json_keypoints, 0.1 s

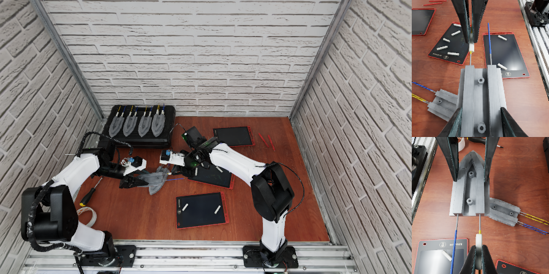R 279 67 167, -6 69 -72, 100 7 -2, 5. L 256 184 154, 5 -81 -59, -100 -7 1, 42. Camera -134 -58 910, 63 0 -78, 0 -100 1
{"right": {"points": [286.5, -15.9, 253.7, 266.5, 65.9, 167.2, 291.8, 67.7, 166.8]}, "left": {"points": [250.0, 281.2, 224.3, 225.4, 181.8, 154.5, 286.9, 186.4, 153.7]}}

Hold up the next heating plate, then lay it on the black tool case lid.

{"right": {"points": [285.8, -2.5, 252.8, 269.0, 80.0, 166.8, 289.0, 81.4, 166.5]}, "left": {"points": [249.9, 281.2, 224.3, 246.2, 183.3, 154.2, 266.1, 184.8, 154.0]}}
